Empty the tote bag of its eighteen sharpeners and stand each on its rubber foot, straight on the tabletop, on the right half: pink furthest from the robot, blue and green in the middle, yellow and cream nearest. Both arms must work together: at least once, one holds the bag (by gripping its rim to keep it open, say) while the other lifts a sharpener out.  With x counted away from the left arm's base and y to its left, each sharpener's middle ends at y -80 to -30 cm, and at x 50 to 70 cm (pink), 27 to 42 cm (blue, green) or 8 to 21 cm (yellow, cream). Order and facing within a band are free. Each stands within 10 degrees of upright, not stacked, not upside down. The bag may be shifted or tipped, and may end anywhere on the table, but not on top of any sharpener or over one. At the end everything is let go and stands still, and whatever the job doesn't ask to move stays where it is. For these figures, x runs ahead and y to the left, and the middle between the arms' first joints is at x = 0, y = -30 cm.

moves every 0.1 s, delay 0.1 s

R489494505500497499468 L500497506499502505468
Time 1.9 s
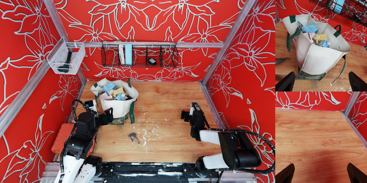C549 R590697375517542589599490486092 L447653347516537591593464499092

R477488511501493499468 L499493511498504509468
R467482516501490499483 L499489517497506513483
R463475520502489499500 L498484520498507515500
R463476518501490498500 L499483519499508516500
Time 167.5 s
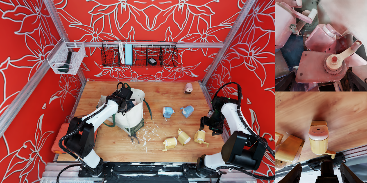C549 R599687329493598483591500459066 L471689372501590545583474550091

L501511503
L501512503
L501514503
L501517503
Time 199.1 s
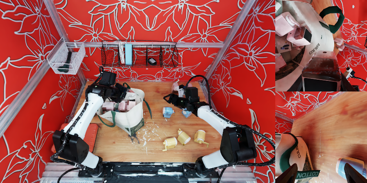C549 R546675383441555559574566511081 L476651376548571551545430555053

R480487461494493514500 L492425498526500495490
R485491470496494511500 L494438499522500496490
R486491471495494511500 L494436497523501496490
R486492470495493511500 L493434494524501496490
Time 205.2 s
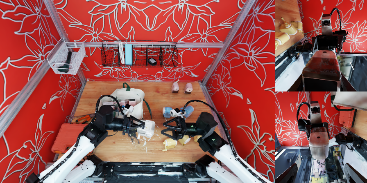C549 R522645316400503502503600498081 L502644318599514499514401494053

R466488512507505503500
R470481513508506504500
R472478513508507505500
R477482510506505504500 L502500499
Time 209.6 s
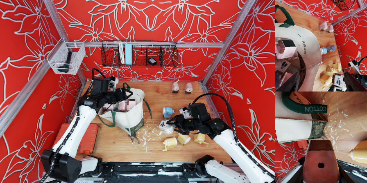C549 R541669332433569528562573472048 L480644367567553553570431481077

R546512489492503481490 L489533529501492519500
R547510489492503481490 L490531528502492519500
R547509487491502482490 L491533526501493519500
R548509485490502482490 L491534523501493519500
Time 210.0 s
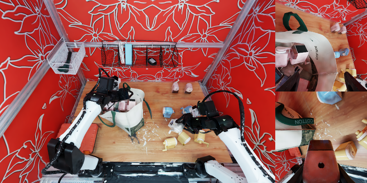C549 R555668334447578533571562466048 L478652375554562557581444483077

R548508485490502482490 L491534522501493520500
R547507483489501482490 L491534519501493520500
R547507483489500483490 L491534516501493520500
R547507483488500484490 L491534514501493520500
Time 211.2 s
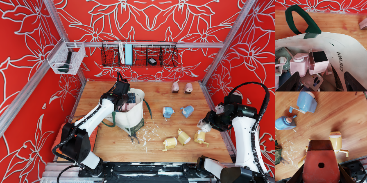C549 R595666333489595528583524450048 L479669383522573565598482487077

R527513484486497495490 L492528496497495511500
R524517483485495497490 L490526497496496509500
R526520483484494498490 L489522498496496507500
R532525482482495498490 L490521498496496506500
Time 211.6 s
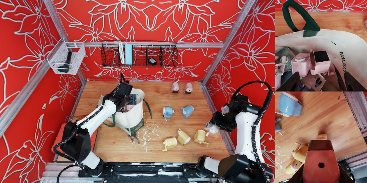C549 R606669332497598520585513449048 L480671383517573566599488488077

R531531482480494500490 L491521497495497505500
R527535481481492501490 L491521497495497505500
R522536480481492503490 L493519497495497504500
R515542477480491506490 L494513497497498503500
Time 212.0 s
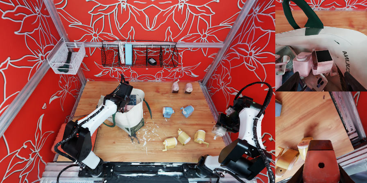C549 R619677331501600508586503450048 L479674383514574565599491490077

R508544476480491508490 L496506498
R503542475481492509490 L497502498
R498536477484493509490
R495531479487495508490
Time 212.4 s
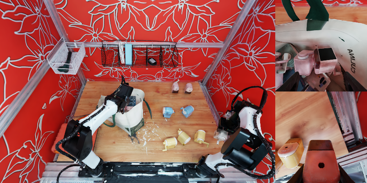C549 R624688329499600496589499455048 L478676382511576564599493491077

R492527479488496508490
R490525479489497508490
R489521479489497508490
R488519479489498508490
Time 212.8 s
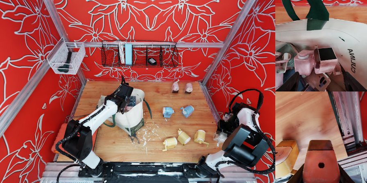C549 R626694328499600493591498458048 L477676382511576564599493491077

R487518480490499508490
R487519479490499508490
R486519479490499509490
R486518479490499509490
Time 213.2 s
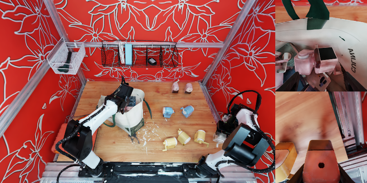C549 R626697328500600492591497459048 L477676382511576564599493491077

R486514479490500509490 L501498500
R485512479490500508490
R485510479490500508490
R485510478490500509490
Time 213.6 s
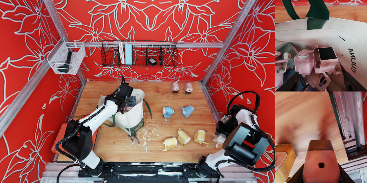C549 R627698329500600493591497459048 L477676382511576564599493491077

R484510478490500509490
R484510478489500509490
R485508480490499508490
R488504484492499507490
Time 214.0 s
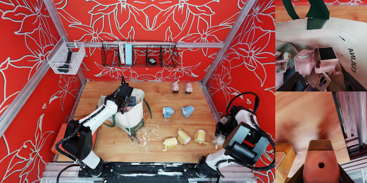C549 R625700327497599489591498459048 L477677382511576564599493491077

R492500488495499504490
R495499492497500503490
R497499496
R498499498
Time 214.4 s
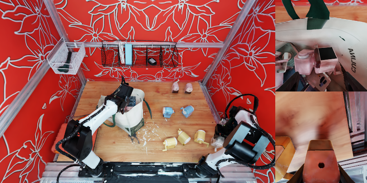C549 R623701323493598484591500459048 L477677382511576564599493491077

hold
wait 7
R501504501
R501507501
R501512501
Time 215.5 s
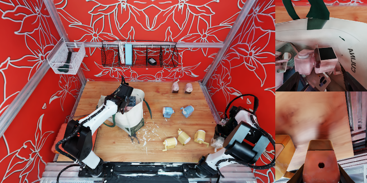C549 R623701323492598483591501459048 L477676382511576564599493491077

R501515502
R503514503
R503511504
R504507504502500498522
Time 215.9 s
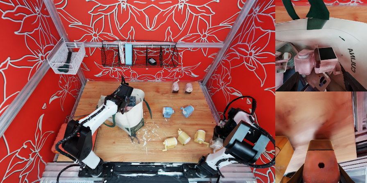C549 R622704322491598482591501459048 L477676382511576564599493491077

R503505504502500498522
R503503503501500499520
R503503503
R503503503
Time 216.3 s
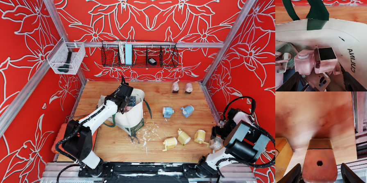C549 R622705322491598483591501459069 L477676382511576564599493491077

R503503503
R503497504
R502492503
R502480504
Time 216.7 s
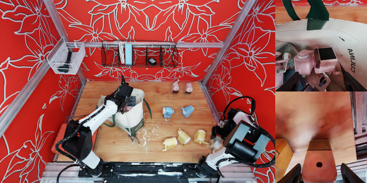C549 R623705323492598483591501459069 L477676382511576564599493491077

R502469505
R502463504
R499465501
R496470497
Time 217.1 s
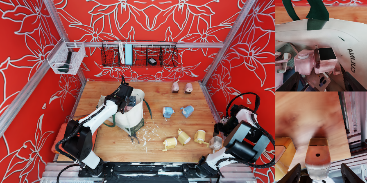C549 R625698325493599485591500459069 L477676382511576564599493491077

R495474497
R496479497
R497481498
R497483498
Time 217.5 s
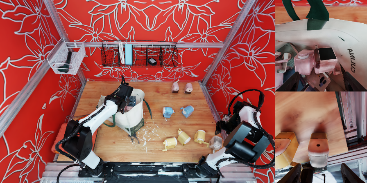C549 R625692325492598483591500459069 L477676382511576564599493491077

R498483499
R498483500
R499482500
R498483500
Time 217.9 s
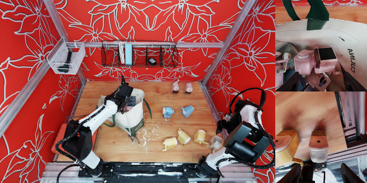C549 R625689325492598483591501459069 L477676382511576564599493491077

R498486500
R497490499
R498492499
R498493500
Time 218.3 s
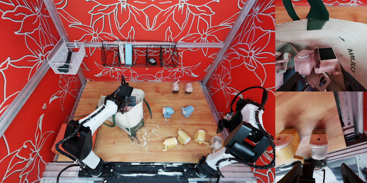C549 R625687325492598483591501459069 L477676382511576564599493491077

R498493500
R498493500
R499494501
R499495501
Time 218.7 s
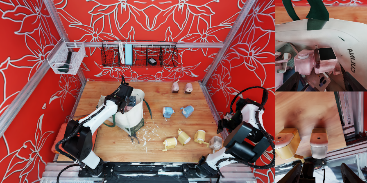C549 R625687325491598482591501459069 L477676382511576564599493491077

R499496501
R499498500
hold
hold
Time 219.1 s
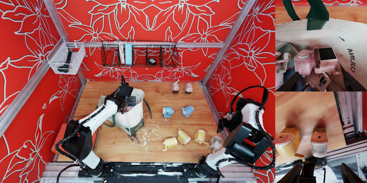C549 R624685325492598483591500459069 L477676382511576564599493491077

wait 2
L503507501
L506514503499501500500
L509523506
L512533509
L513541510
L512543508
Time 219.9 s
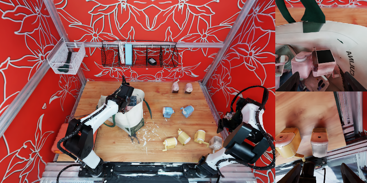C549 R624685325492598483591500459069 L479678384512575565599492491077

L509534506
L506528506
L505525505
L503526504
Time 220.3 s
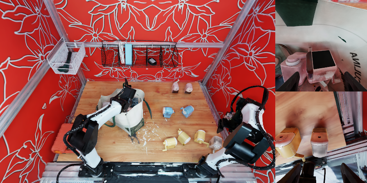C549 R624685325492598483591500459069 L482685386512576564599492490077

L502528503
L502525502
L501524501
L501525501
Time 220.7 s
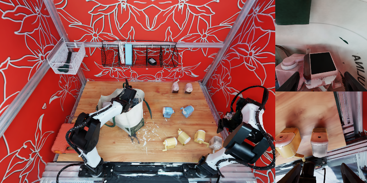C549 R624685325492598483591500459069 L482688387513575565599492490077

L501526501
L500527500497500502500
L500524499497500502500
L499521499497500502500
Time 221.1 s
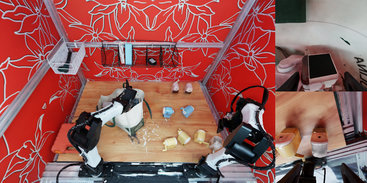C549 R624685325492598483591500459069 L483690388513575565599492490077

L499519498
L499519498
L499519498498500502500
L499519498497500502500
L499517498497500502500
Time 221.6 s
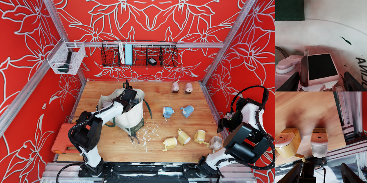C549 R624685325492598483591500459069 L483691388512575565599492490077

L499510499
L500503499
hold
hold
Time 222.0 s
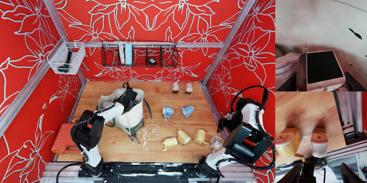C549 R624685325492598483591500459069 L483695388511577563599493491077

hold
L500499500501500500460
L500499500501500500460
L502498500500501499460
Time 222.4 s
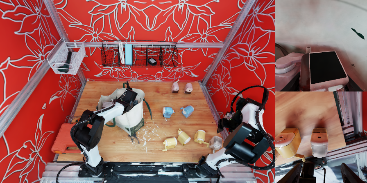C549 R624685325492598483591500459069 L482695388510577563599494491067

L503499499500501499460
L502499499500501499460
L502499500
L502499500
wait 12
R490494508504500498518 L499491498
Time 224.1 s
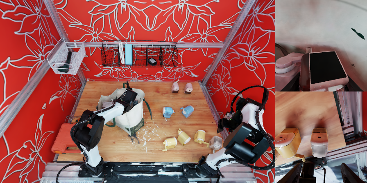C549 R624685325492598483591500459069 L482695388510577563599494491067

R480488515508500495518 L497484496
R470483521513500493510 L494475494500499498490
R466480522517501493500 L490467494501498498490
R468482520516503495500 L487463496502496498490
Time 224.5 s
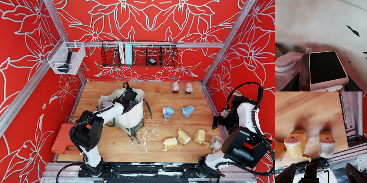C549 R618682329498600491593498463087 L483694386513578561599492489067

R468484520517504497500 L482458498503492496490
R466486521518505498500 L479455500503489494490
R470488518516505498500 L478458500502489494490
R468487518519505499500 L475454500502487491490
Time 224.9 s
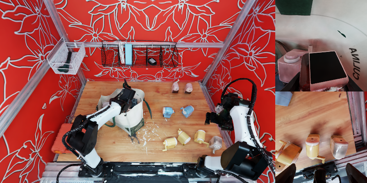C549 R606676335503600508593500464087 L482685384516577562599487491067

R467486519521505500500 L473452497502485490490
R473489516518505501500 L476458497501486491490
R473488517519505502500 L476455495501485489490
R473488520520505503500 L476453493501485487490
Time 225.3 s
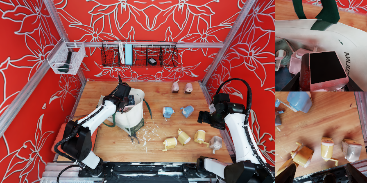C549 R595672337504597524594505465087 L478675382518575564597477500067

R477490517518504503500 L477460493500486489490
R475487519520504504500 L477455491500485486490
R474486520523505505500 L478452490500484484490
R480489519519505504500 L481462492500486487490
